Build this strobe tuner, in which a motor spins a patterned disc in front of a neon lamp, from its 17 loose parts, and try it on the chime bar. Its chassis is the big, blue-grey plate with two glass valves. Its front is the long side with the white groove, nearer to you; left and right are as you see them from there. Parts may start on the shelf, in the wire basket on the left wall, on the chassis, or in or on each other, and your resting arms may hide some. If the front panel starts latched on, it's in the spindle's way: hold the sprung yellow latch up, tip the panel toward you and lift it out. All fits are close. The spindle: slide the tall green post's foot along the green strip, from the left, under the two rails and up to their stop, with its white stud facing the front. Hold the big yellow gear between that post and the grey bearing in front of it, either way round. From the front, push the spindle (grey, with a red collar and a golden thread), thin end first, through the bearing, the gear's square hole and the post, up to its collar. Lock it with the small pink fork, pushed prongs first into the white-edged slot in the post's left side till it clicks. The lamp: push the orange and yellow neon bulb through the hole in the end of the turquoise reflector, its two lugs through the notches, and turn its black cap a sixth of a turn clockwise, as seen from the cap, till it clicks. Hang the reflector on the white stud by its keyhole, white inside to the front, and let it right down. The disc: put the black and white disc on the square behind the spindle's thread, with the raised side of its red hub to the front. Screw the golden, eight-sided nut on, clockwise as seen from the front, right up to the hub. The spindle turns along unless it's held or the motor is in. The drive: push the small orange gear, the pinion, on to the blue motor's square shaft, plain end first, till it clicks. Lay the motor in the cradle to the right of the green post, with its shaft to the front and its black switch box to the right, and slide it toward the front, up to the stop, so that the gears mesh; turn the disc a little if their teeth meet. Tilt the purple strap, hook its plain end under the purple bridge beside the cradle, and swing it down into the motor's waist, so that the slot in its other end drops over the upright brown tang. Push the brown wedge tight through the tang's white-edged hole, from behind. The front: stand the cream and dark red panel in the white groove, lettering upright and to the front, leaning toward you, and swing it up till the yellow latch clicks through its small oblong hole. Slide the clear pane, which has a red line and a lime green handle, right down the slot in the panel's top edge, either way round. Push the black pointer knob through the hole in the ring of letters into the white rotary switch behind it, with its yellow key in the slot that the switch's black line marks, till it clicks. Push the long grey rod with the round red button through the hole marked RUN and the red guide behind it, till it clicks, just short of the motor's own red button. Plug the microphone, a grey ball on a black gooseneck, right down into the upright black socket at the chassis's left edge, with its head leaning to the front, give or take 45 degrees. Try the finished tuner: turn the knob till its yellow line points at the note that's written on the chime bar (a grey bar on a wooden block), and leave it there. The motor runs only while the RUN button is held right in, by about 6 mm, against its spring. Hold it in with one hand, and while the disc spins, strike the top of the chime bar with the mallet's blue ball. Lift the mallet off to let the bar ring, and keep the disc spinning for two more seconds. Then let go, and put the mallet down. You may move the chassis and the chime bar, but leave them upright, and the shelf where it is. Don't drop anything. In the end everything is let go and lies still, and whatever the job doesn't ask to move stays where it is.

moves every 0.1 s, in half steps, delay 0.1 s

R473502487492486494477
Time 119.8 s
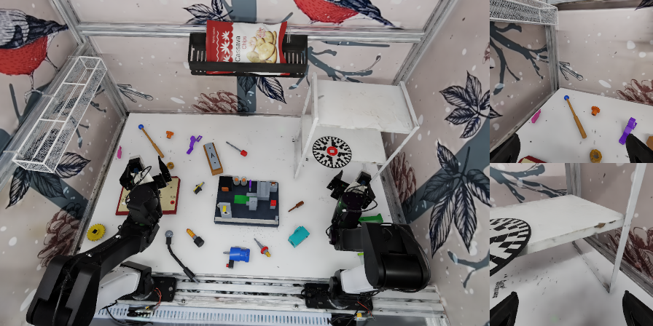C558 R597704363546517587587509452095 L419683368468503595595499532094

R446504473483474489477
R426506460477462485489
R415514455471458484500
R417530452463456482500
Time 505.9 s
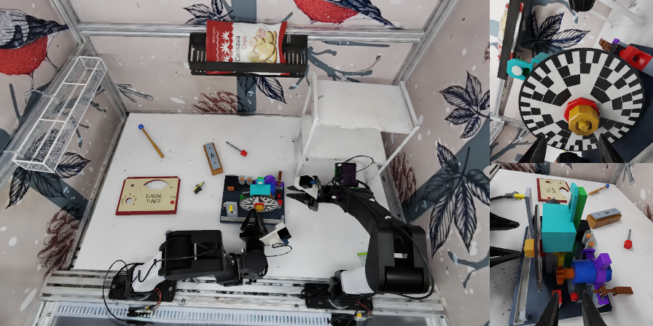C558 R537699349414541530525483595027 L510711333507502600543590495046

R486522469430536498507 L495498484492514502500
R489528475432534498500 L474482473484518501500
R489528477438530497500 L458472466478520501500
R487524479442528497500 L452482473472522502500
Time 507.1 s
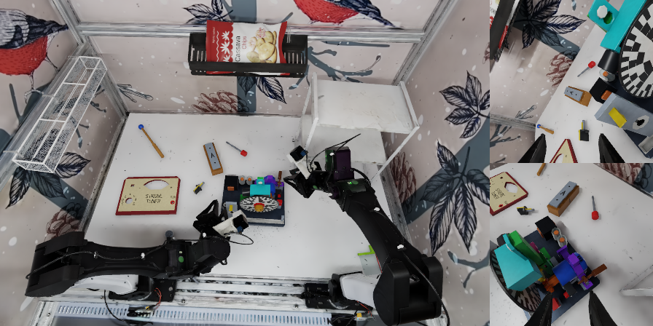C558 R536688357439562549567507574033 L478692334520528594552578466046

R491552476443528491500 L442558509449534527488
R491554476441528491500 L448562509447538527488
R491552476443526491500 L452562509447540527493
R491552476445526491500 L458556508447544521500
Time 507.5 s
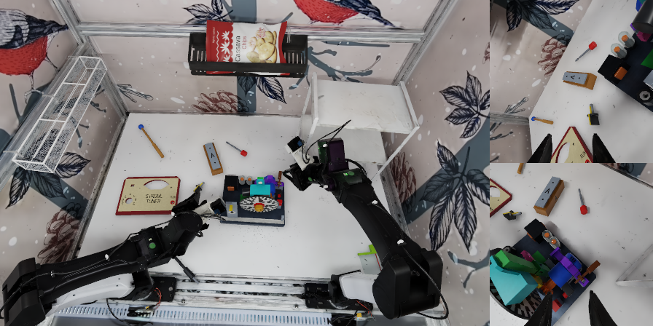C558 R536686361449570550577511563033 L462693342519544588548574453035

R491556476445526489500 L468544508447546515500
R491556474445526489500 L476530509448548509500
R493558476445528487500 L483526511450550505500
R493558476445528487500 L485530513448550503500
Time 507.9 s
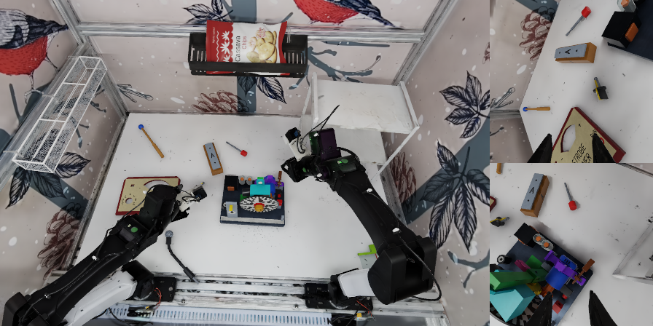C558 R535685364458576549584513552033 L449696348518559579541568440035

R493560474445528487500 L487532513450550499500
R493564474445526487500 L487530515450548497500
R494566472443526487500 L487526517454546493500
R494568470443526487500 L485524519453542491500
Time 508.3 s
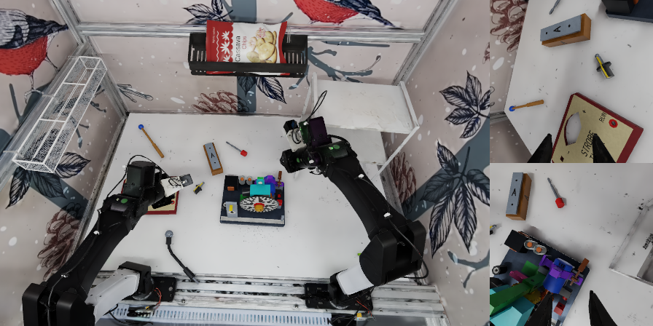C558 R535684369468583546591514539033 L438699356520575563532556424035

R494570470443526485500 L483528519455540490500
R494574466443526485500 L483530519455538488500
R494574466445526485500 L483534517455534488500
R496580464443526485500 L481538515453532487500
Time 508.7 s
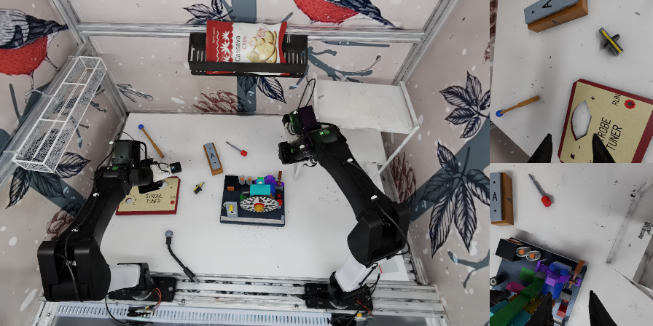C558 R535686375479590539596513523033 L427702366521587545521541411035

R496582466443526483500 L479540515453530487500
R496584466443526483500 L477542513453526485500
R498596462443526483500 L478548509453524485500
R502602458441526483500 L480554507453522485500
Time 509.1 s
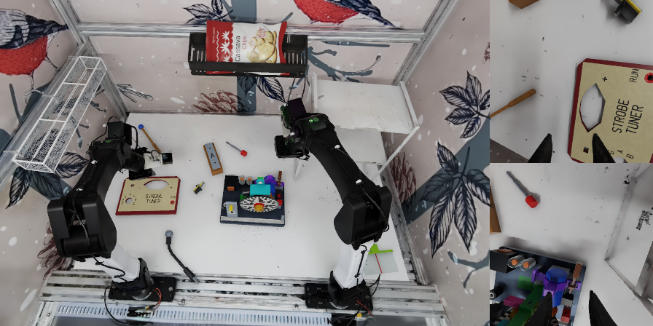C558 R534691380487594531599511510033 L417707375520594529512527405035

R504606458441526483500 L480558507453520485500
R504618456443524483500 L486568499455518484500
R507630450445522485500 L494574492457514484500
R509632445447520485500 L501576486459512484500
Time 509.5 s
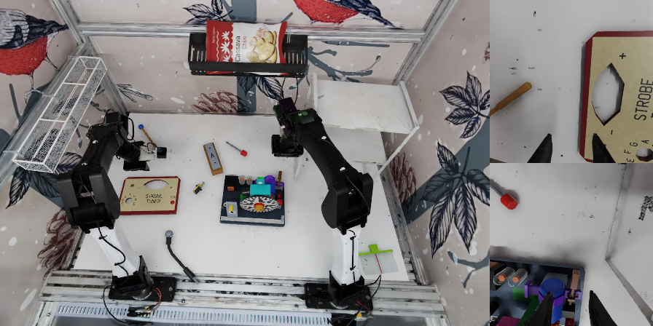C558 R535701383494598520600506498033 L409715383519597515505515401035

R507604444455514488500 L536542460467502474500
R503578442462510492500 L565508438476490461500
R501554442466506494500 L580486425480484457500
R503550440468506494500 L598466424487478449500
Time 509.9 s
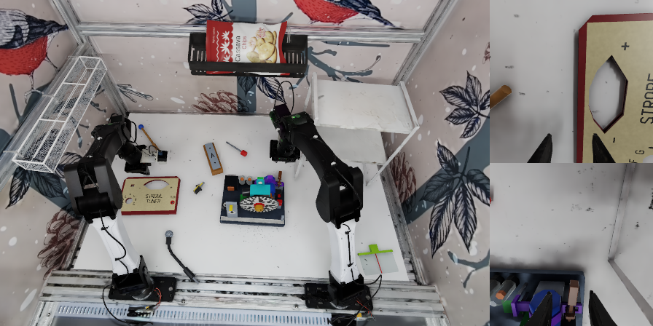C558 R535708383497599515600504494033 L410721379521598506505505400035

R503550440466504494500 L605450434493472446500
R503550440466504494500 L603456440493474446500
R503548442468502494500 L605456444493472444500
R503538450472502496500 L607458442491470440500
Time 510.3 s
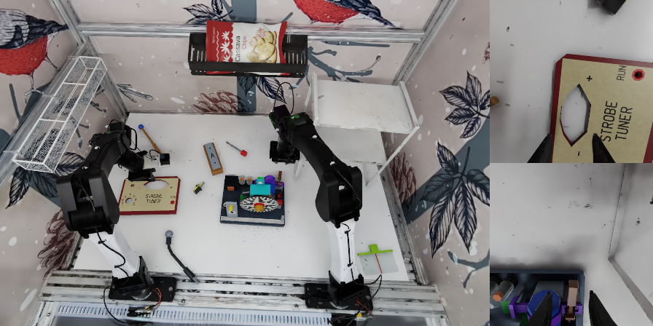C558 R536712381499600509600502491033 L419715371532594513517507402035

R502522462480500497500 L599462444489472443500
R497504476490500499500 L601456444491472442500
R495498486 L605452444491472440500
R496498492 L599456444489476443500
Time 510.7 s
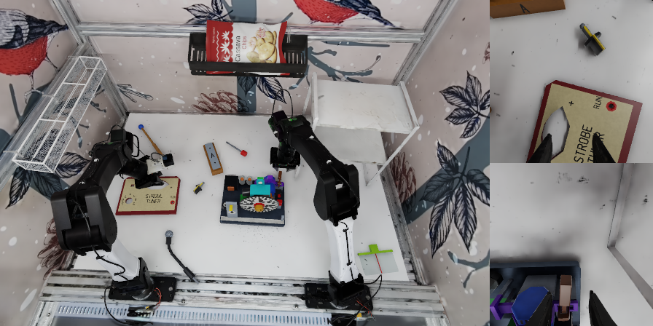C558 R536715377501600501599499490033 L429710364542588520531507405035

R496498496 L599452444491476440500
R498496500 L599452444491474440500
R500494502 L593456445489476443500
R500494502 L595450447489476443500
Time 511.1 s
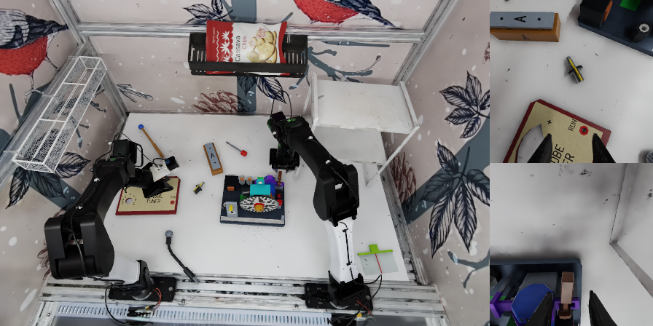C558 R536715376501600500600499490033 L439705356552580529544504410035

R500494502 L592450453489478443500
R500496502 L587456449487480445500
R500496502 L568466462485488453500
R500494502 L560470469486490457500
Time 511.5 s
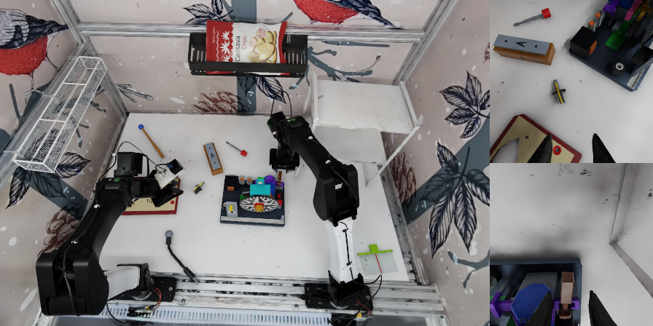C558 R536715376501600500600499490033 L448699351559571539555501417035

R500494504 L556476471484494461500
R500494504 L554478465484496463500
R500494504 L550478467486498465500
R500494504 L544482470486500469500
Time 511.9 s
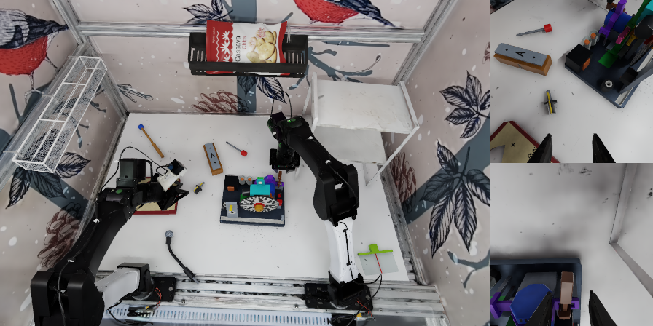C558 R536715376501600500600499490033 L453696349562565544561496421035

R500494504 L541488472484502471500
R500494504 L539488474487504475500
R500494502 L537490474487504475500
R500494502 L537490472487504477500
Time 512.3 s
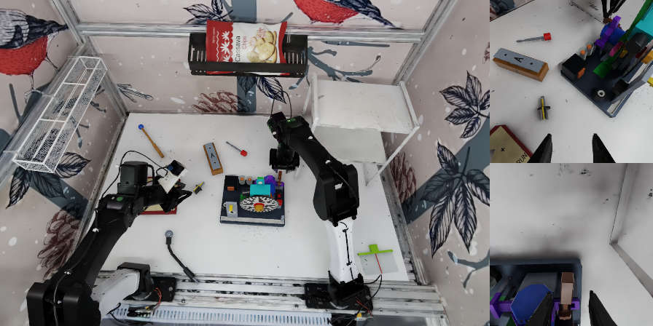C558 R536715376501600500600499490033 L455695347564562546563492423035

R500494502 L531494474487504481500
R500494502 L525498481487506483500
L521502483487508485500
L519504483485508487500
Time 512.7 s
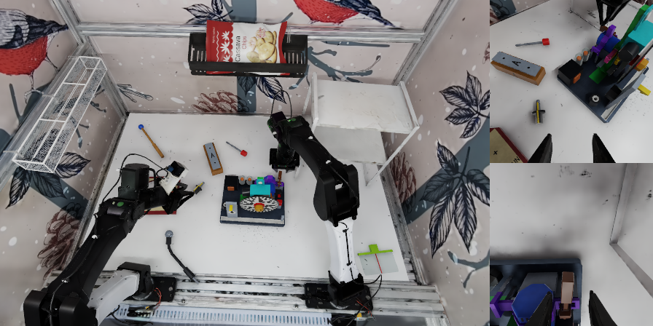C558 R536715376501600500600499490033 L457693346565559548564490424035

L521504483485510487500
L519504483487510487500
L519504483487510489500
L519502483489510489500
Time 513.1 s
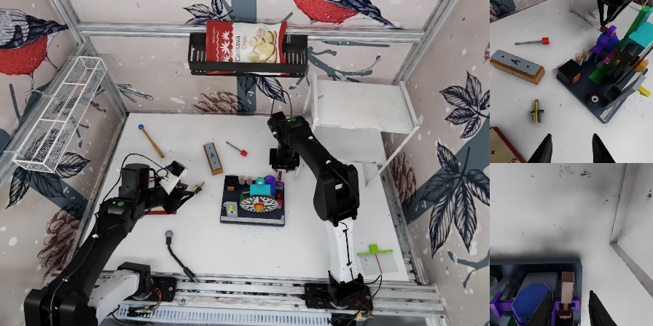C558 R536715376501600500600499490033 L457694346566559546564487425035

L515500485491510490500
L511498487496508492500
L507498490498506496500
L504498494
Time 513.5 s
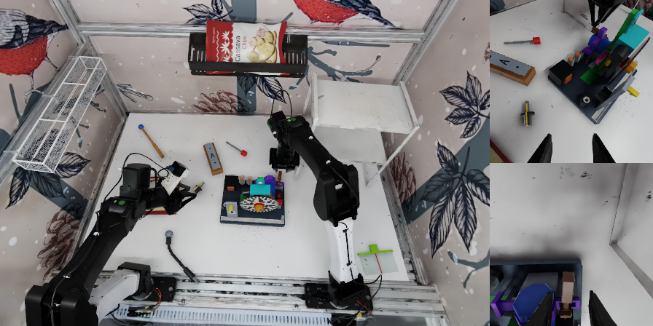C558 R536715376500600501600500490033 L459694344570557542561482423035

hold
hold
hold
hold
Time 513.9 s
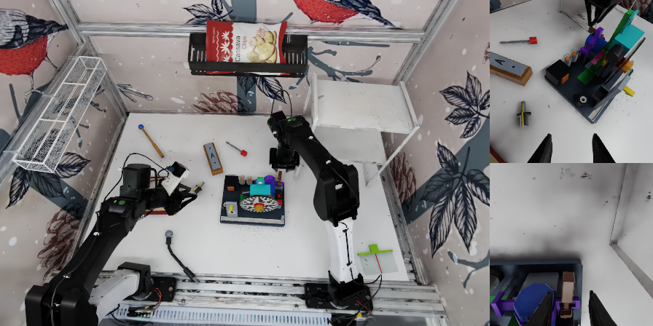C558 R536715376500600501600500490033 L460694344571557541560481423035

R498512498500498500500
R494522498
R494524498
R494530496498496500500
R494530498
R492532496
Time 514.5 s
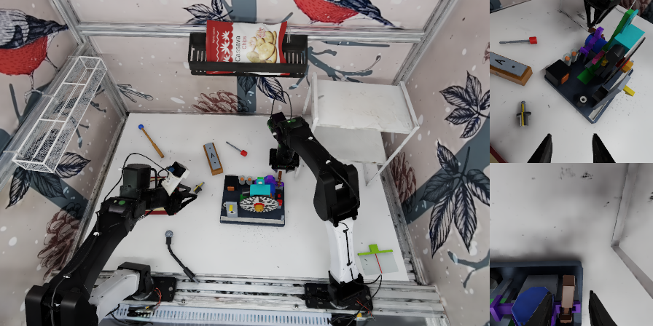C558 R536716377500600501600500490033 L460694344571557541560481422035

R494532496
R494534496
R492536496
R492532496
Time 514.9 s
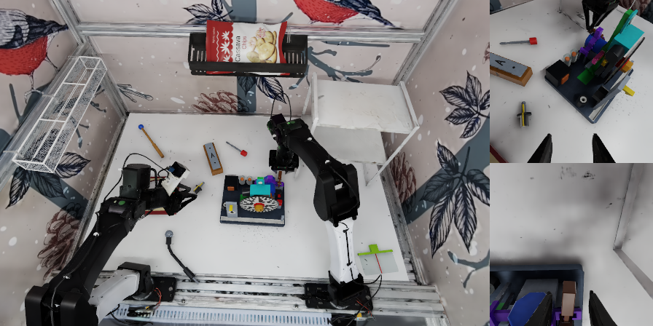C558 R535718377500600502600500491033 L460694344571557541560482422035

R492530494
R494528494
R496526492
R496524492
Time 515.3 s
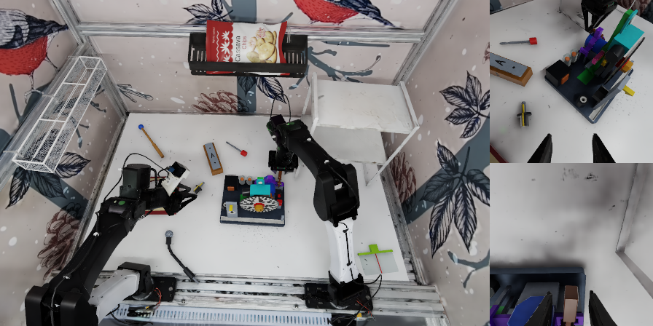C558 R535719377500600502600500491033 L460694344571557541560482422035

R496524492
R496520494496496500466
R496516496496498500466
R498512498498498500487
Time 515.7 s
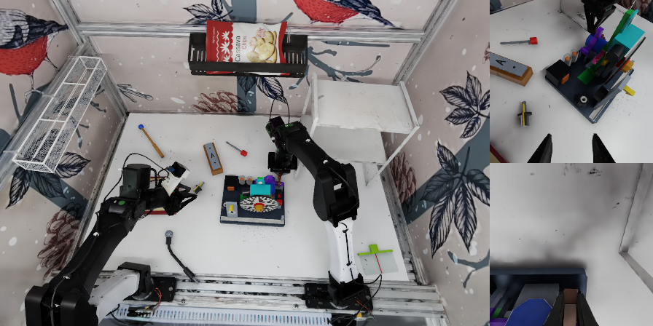C558 R534720376499600502600501492011 L459694344571557541560482422035

R502512498498500500490
R502510498498500498490
R504512496496500498490
R504510496
R502510498
R502510498
R502510498
R502510498
R502510498
R502510498
R502510498
R502510498
R502510498
R502510498
R502508498
R502510498
R502510494492500498490
R501512490486502499490
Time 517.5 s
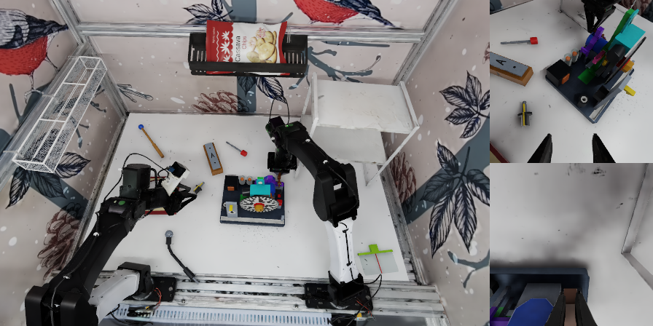C558 R534720376499600501600501492011 L459694344570558542560482422035

R499514486482502499490
R499514482480502501490
R497512478488500501490
R494508472494500502490
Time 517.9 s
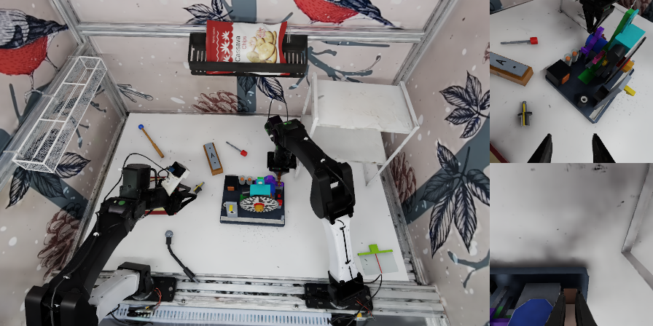C558 R534721376500600497600499492011 L459694344570558542560482422035

R494508472502500502490
R494506472506500500490
R494508472
R494510472494500496490
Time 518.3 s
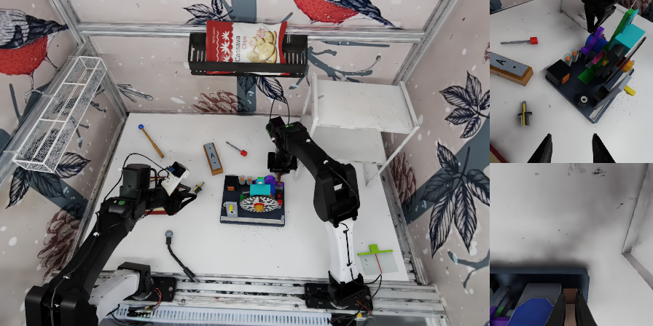C558 R534720376499600504600501493011 L459694344570558542560482422035

R496512470484500499490
R498514470478500499490
R498514468472500500490
R498514468470502500490
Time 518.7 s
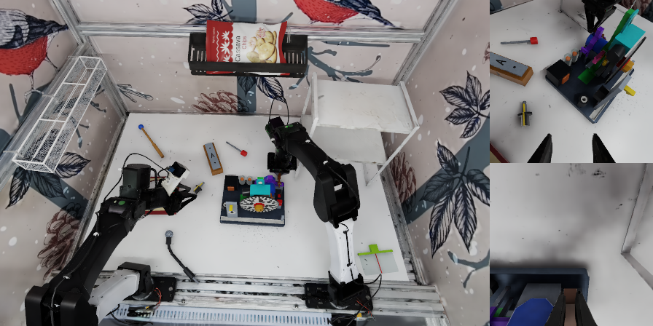C558 R534721376500600501600500493011 L459694344570558542560482422035

R496512468480502501490
R494510468490500503490
R494510468492500502490
R496510468490500503490
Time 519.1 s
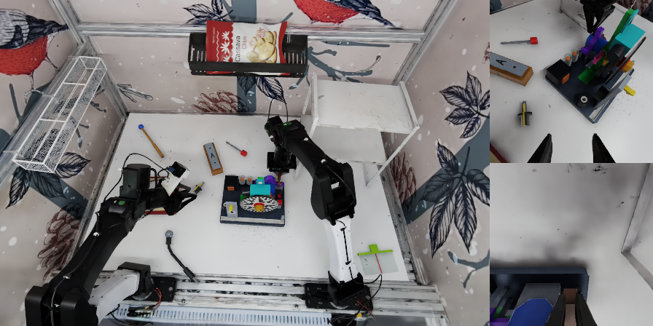C558 R534721376500600500600500493011 L459694344570558542560482422035

R496510468488500501490
R496510468488500501490
R497510474490502501490
R497510480494502500490
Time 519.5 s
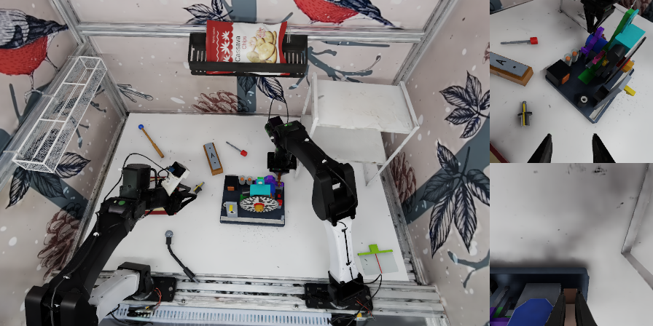C558 R534721376500600500600500493011 L459694344570558542560482422035

R499510486496502500490
R500508492498502500490
R500508492
R500508492
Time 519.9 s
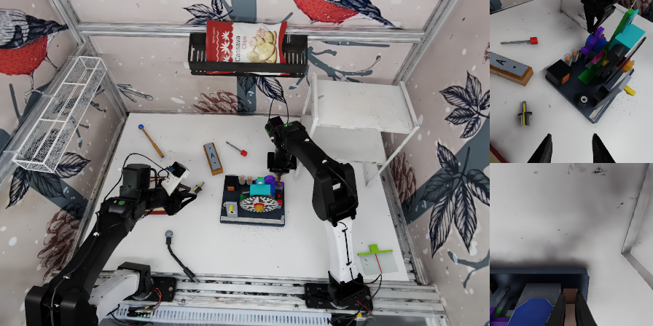C558 R534721376500600501600500493011 L459694344570558542560482422035

R500508492
R500508492
R500508492
R500508492
R500508492
R500508492
R500508492
R500508492
R500508492
R500508492
R500508492
R500508492
R500506496 L477510517499508510500
R500502498500500500490 L454522535497516518500
R500500500 L452524535497518520500
R500500500500500500520 L451532525495526522500
R500502500500500500520 L451532515495534524500
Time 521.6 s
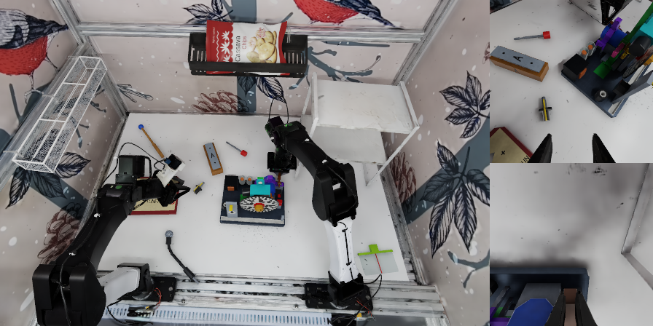C558 R534721376500600501600500493014 L452696351566565539559488420035

R500500500500500500516 L457526514495530520500
R498476502 L453530513493532520500
R498456502 L451532511491536525500
R498454500 L454530509489530521500
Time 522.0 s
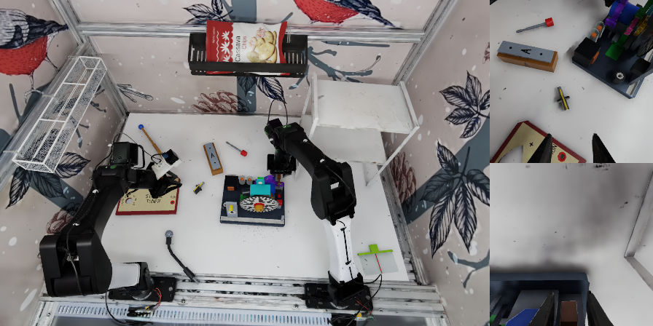C558 R535723376501600499600499493029 L443698359562572531549495413035

R496446502 L448536509489530525500
R496442504506500504500 L442540505485530527500
R494442506506500504500 L448536505485526523500
R496452504506500504500 L444540507485526525500
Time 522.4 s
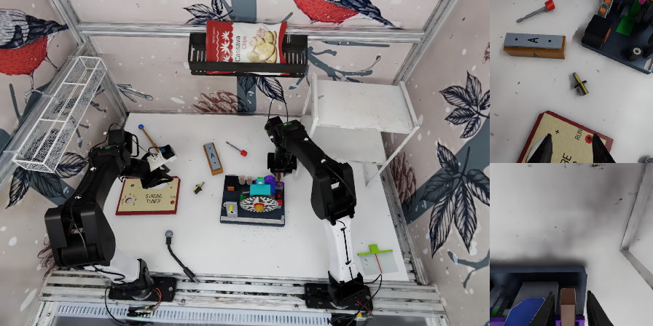C558 R535720376501600498600499493029 L435701366556579524538501408035

R496462502504500504500 L442544505483528527500
R496468500 L450540503483524523500
R490442495508494508500 L444546505483526525500
R483414489513490513500 L442552503481528527500
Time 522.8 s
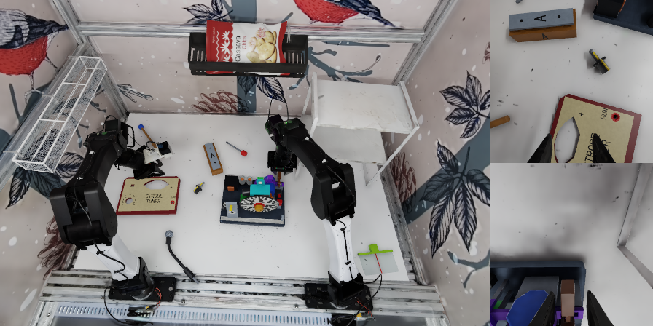C558 R535719375501600497600498493029 L427704372548586519527506404035

R481406489515488513500 L450546501481524523500
R477384477519482521500 L446556501479524523500
R472372467524476527500 L444560501479524525500
R474382467524476527500 L450558499479522523500
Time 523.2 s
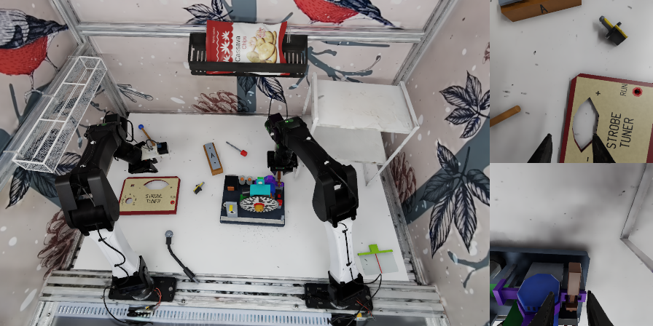C558 R533711372496600499600504501029 L418709379537592513514508401035

R470386462524472529500 L456572498479522521500
R466394460524470531500 L464582494479522521500
R470412466522474527500 L473572489481518515500
R468408464524472531500 L483552483482512509500
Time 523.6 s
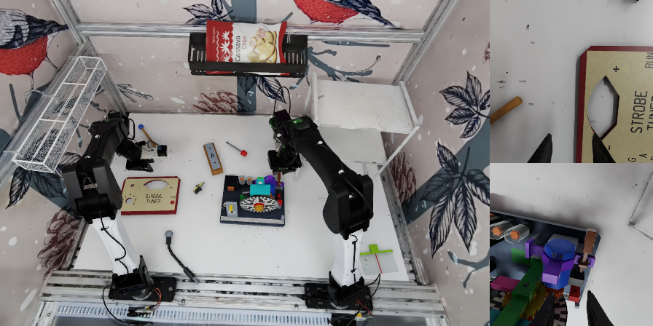C558 R530702366487599502598513512029 L413717382529595508505506400035

R464402460528468535500 L493528480486506505500
R459396452530462536500 L497516480488504503500
R455390448532460540500 L501516478488502501500
R453390449532458542500 L503516476486502499500
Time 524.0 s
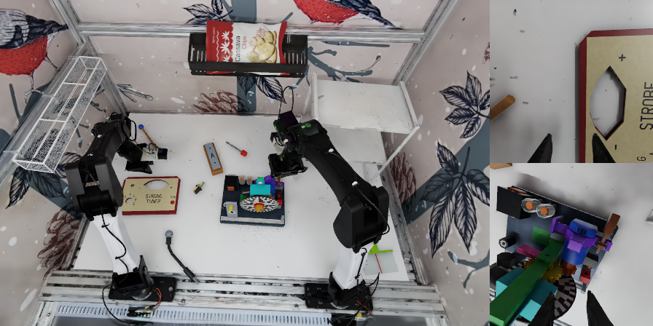C558 R526692358472596506592525530029 L411720383525597506502506400035

R453398447530458542500 L503516476486502499500
R453402445530458542500 L503516476486502499500
R453404443530456544500 L503514480488500499500
R453402443532456544500 L503508486492500498500
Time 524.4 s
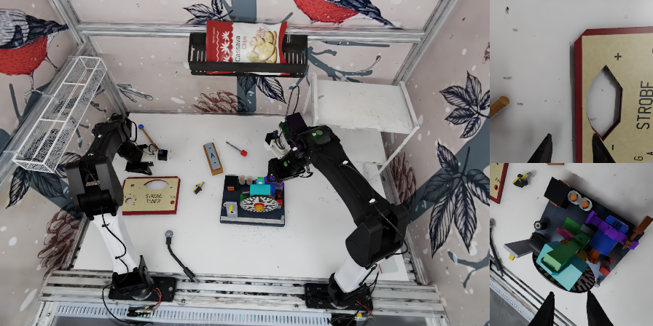C558 R522683349457590506580535548029 L411722381525597502501502400035

R455400442533456546500 L501504490
R455402442532458544500 L502502494
R459406446528462541500
R463414454526468537500
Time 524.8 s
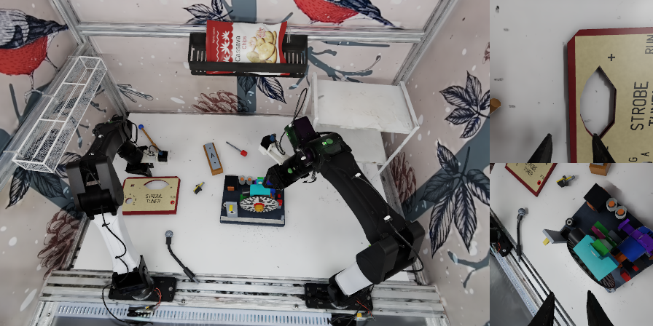C558 R517675341442581504563542565029 L411722380526597501501500400035

R472430467522478529500
R478434471520480527500
R480436473519482525500
R480434473519482525500
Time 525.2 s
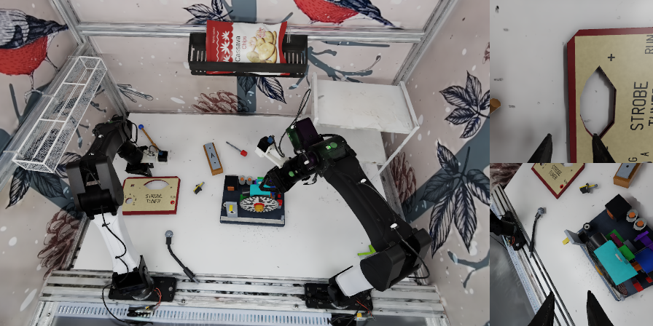C558 R514671338436577502554544572029 L411722380526597500501500400035

R482434473519484523500
R484436473519486523500
R484436473517486523500
R484436473517486523500
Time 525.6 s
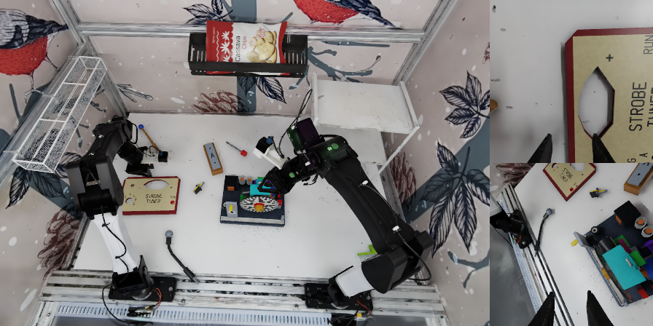C558 R513669336433574500549544575029 L411722380526597500501500400035

R484438473517488521500
R489444477515490519500
R491446480515492517500
R493450484515494517500
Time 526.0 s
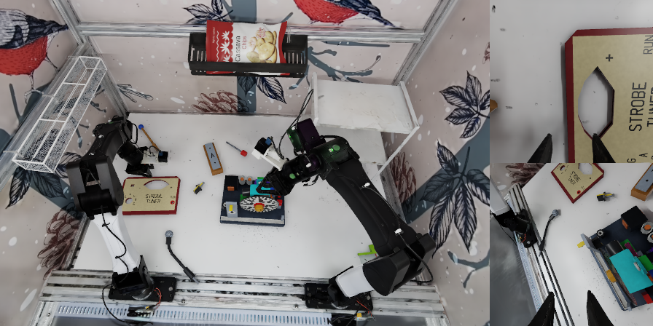C558 R512667334431572499545544578029 L411722380526597500501500400035

R493452486513494515500
R493452486513496515500
R495452486513496515500
R495456488513496513500
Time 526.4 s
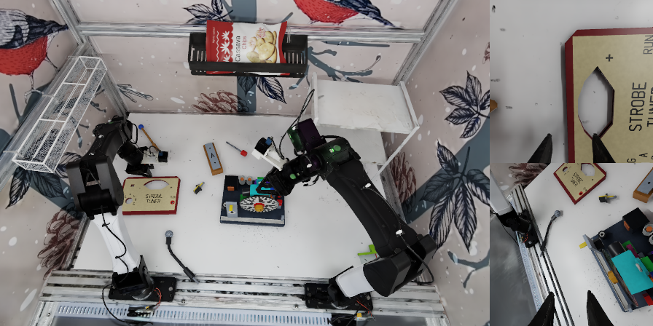C558 R512665333429570500543544579029 L411722380526597500501500400035

R496468494509498510500
R494484500504498506500
R496494504
R496498504
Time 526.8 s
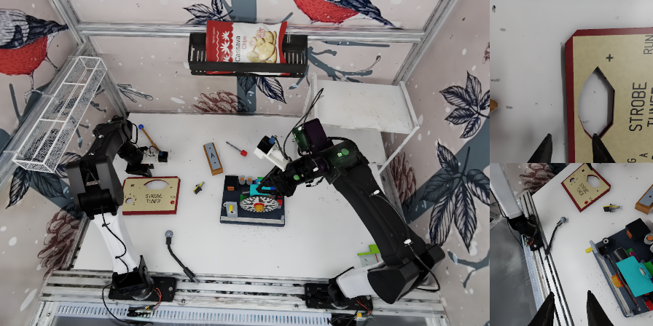C558 R511661332426567501540543581029 L411722380526597500501500400035

R498500504
R498502504
R500502504
R500504504
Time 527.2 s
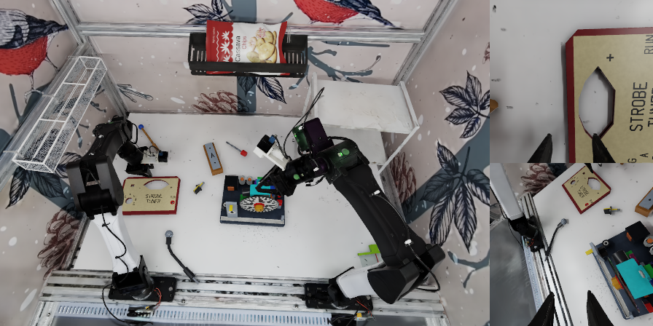C558 R511661332425566502539542582029 L411722380526597500501500400035

R500506502
R500508502
R500506502
R502506500
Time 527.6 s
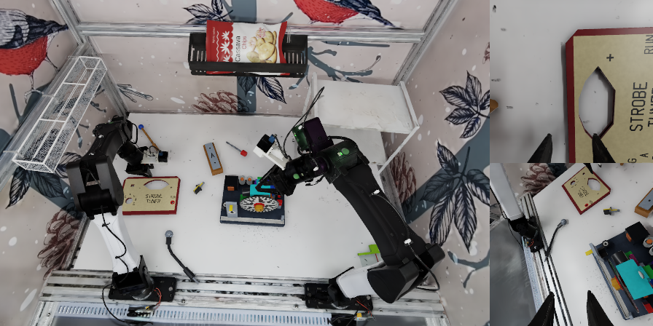C558 R511661332425566501539543582029 L411722380526597500501500400035

R502504500
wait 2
L506504502499500514500
L510508501500500530500
L512512501498498544500
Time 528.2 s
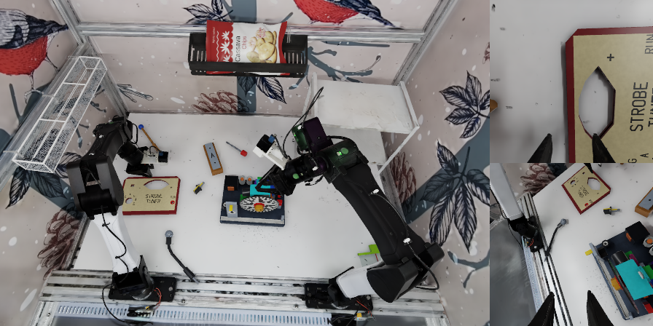C558 R511661332425566501539543582029 L412724380523597499500499400035

L508508504501496552500
L490516509506492542500
L479530511508490528500
L468528510507490518500
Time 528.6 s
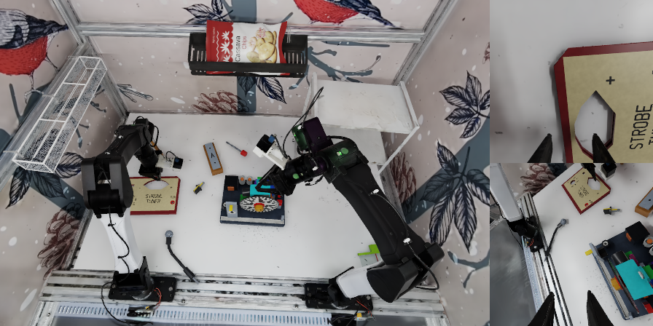C558 R511661332425566501539543582029 L418729378505600496497496400035

L473520516509492512500
L479514515507494510500
L481516511504494508500
L482518507502494508500
